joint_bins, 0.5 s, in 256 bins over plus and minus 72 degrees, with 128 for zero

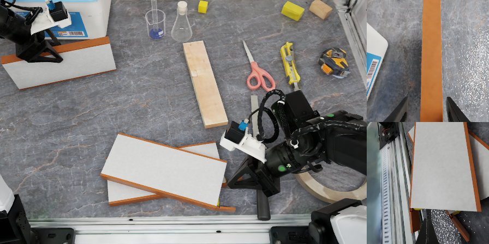R joints 20 66 27 -43 -48 -39, 113 -128 70, -18 73 -66, 83 -25 -50, 0. L joints 11 125 105 -66 35 82, 447 291 100, 15 -53 -83, -96 -26 -1, 49. Camera -119 -8 727, 50 -2 -87, -1 -100 2

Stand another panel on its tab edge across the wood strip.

128 128 128 128 128 128 0 128 126 128 128 131 127 135
